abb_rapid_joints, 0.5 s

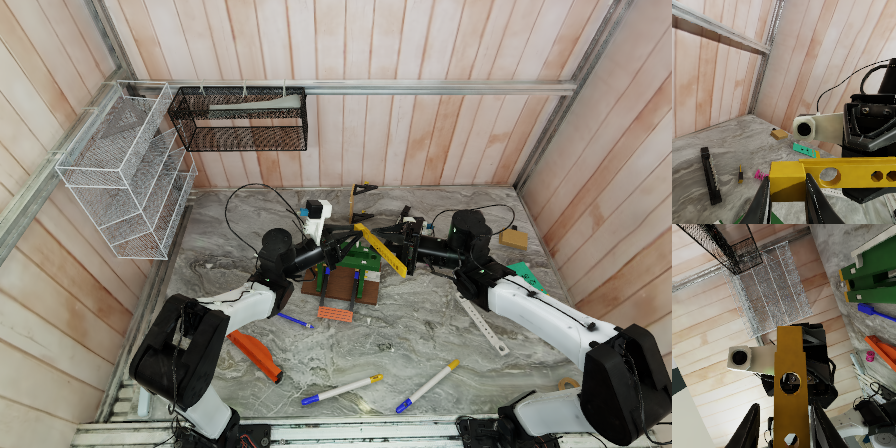R joints 25 81 52 20 -45 104, 327 -27 279, 34 93 -11, -37 3 -93, 36. L joints -25 94 47 54 39 -23, 365 16 257, 43 -90 8, -86 -38 33, 23. Camera -123 71 887, 63 -2 -78, -2 -100 0
T_ROB_R: MoveAbsJ [24.8,80.6,52.3,19.6,-44.9,103.9], vmax, fine, tool0;
T_ROB_R: g_MoveTo 36.4;
T_ROB_L: MoveAbsJ [-25.4,94.0,46.6,53.6,39.0,-23.1], vmax, fine, tool0;
T_ROB_L: g_MoveTo 23.3;

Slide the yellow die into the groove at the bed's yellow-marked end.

T_ROB_R: MoveAbsJ [24.4,80.5,51.7,20.0,-45.4,104.0], vmax, fine, tool0;
T_ROB_R: g_MoveTo 36.8;
T_ROB_L: g_MoveTo 0.0;
